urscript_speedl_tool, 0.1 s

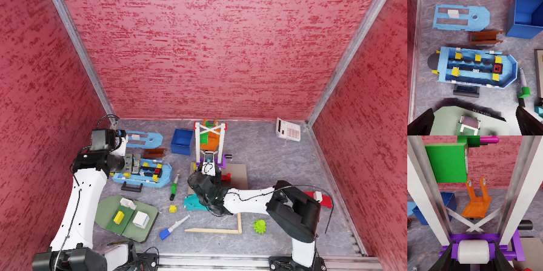R 25 744 475, 5 25 97, 100 0 -5, 40. L -289 669 426, 1 85 53, 100 0 -1, 97. Camera 898, 0 76 65, 100 -1 0

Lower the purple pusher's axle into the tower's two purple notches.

speedl(in_tool([0.021, 0.000, 0.019, -0.01, -0.44, -0.01]), a=5) # right
rq_move(255) # right
speedl(in_tool([0.000, 0.000, 0.000, 0.00, 0.00, 0.00]), a=5) # left
rq_move(0) # left
